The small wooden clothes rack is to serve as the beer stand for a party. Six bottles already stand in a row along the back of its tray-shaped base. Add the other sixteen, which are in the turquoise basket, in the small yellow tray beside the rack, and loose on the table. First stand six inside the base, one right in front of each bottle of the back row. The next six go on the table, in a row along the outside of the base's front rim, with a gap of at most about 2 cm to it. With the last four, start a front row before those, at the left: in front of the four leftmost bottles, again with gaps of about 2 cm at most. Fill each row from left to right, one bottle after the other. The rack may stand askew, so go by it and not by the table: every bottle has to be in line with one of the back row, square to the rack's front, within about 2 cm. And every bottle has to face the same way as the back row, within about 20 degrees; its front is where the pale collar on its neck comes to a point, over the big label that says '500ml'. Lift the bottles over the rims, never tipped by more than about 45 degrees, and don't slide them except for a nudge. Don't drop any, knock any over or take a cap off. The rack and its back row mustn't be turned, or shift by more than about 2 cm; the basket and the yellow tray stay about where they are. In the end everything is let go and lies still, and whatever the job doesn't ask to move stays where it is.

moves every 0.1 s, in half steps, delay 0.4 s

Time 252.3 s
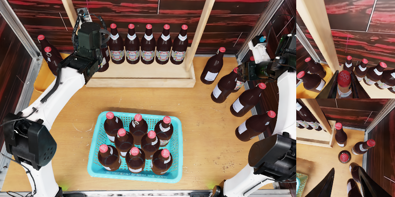C562 R599650364491581558598498518057 L446634400472523593596499529029

L470502490501466502490
L468496484501468502490
R500496500 L466492481501468502490
L466488481504468502490
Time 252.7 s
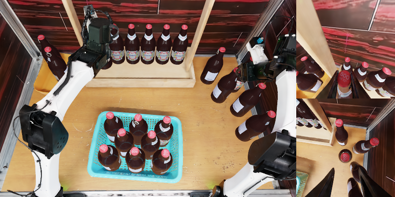C562 R598652364491583555598499519057 L448637406467524591594499535029

L465484479504470502490
L466488478504470502490
L467492479502470503490
L466490478504472505490
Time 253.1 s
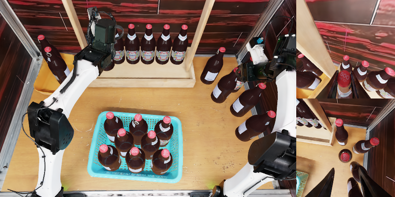C562 R598653364491583555598499519057 L450641408463526589592499538029

L465488476504472505490
L461484474504474505490
L459482475504474505490
L459482475504474505490
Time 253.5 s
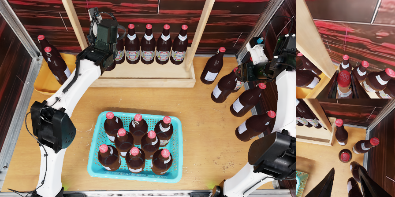C562 R598653364491583555598499519057 L451642409462527588592498540029

L459482475504474505490
L461482477504474505490
L465484479502478506490
L470484480502482506490
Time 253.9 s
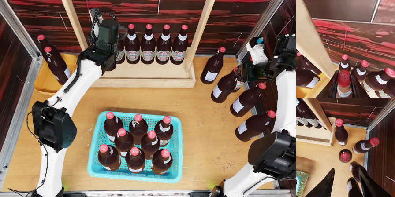C562 R598653364491583555598499519057 L451643409462527588591498540029

L478482484504486505490
L483482487502490503490
L490484490501494502490
L494486492
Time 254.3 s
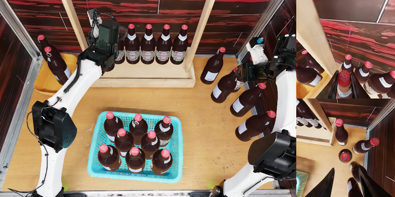C562 R598653364491583555598499519057 L449643407456526586589499546029

L498486494
L499486496
L500484497
L500484497
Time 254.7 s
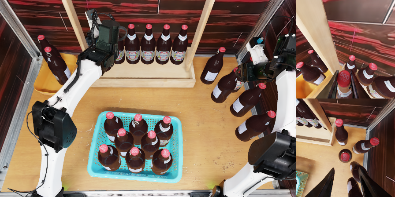C562 R598653364491583555598499519057 L446642406451525583586500550029

L493490498
L484498499
L480514503
L482534509
L485552516
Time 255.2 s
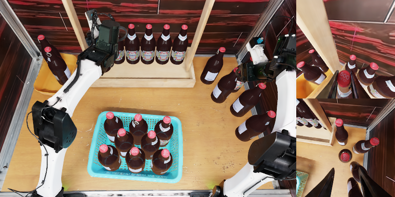C562 R598653364491583555598499519057 L446643406451526583586501551029

L485560521
L490558520
L494550519
L499534518504506499490
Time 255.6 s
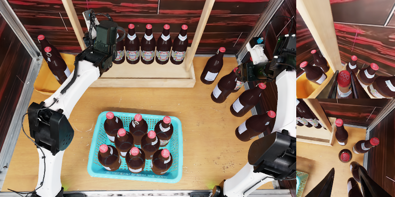C562 R598653364491583555598499519057 L445642404450525583586500551029

L503532518504506499490
L502532516503506500490
L502530516
L501534514
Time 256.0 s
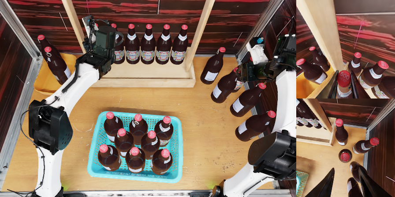C562 R598652364491583555598499519057 L442649405449526582585501552029

L501538514
L500540513
L501542512
L501536512
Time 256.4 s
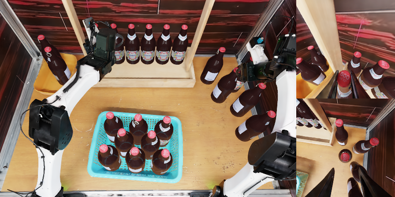C562 R598652364491583555598499519057 L442650406450524583585499552029

L500530513
L500526513
L500526513
L500526513
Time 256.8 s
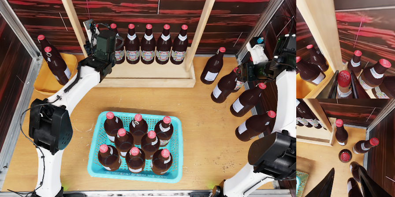C562 R598652364491583555598499519057 L442652406450524583585499552029

L501528512
L500526510
L502524509
L503518508
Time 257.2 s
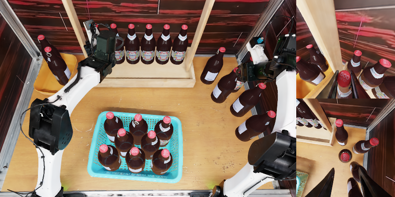C562 R598652364491583555598499519057 L442652406450524583586499552029

L505514506
L504514505
L504516505
L502516503
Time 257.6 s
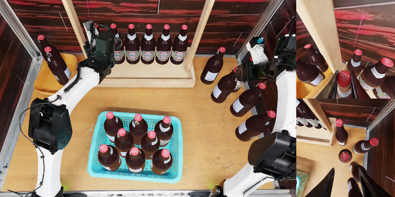C562 R598652364491583555598499519057 L442654406451524584586499550029

L502516503
L502516503
L501514502
L501506502
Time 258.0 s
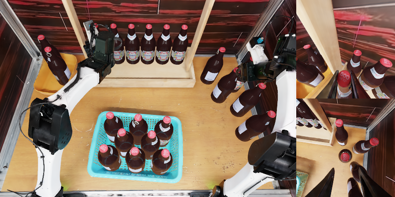C562 R598652364491583555598498519057 L442653407452523584587499550029

hold
L502496499
L502494499
L499496498502500499528
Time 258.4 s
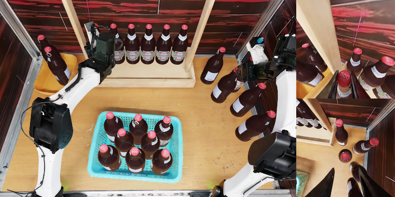C562 R598652364491583555598498519057 L442655407452524584587500550029

L499494498502500499528
L500498497500500500525
L498540491482502506500
L501582492467502509500
L502598493462504513500
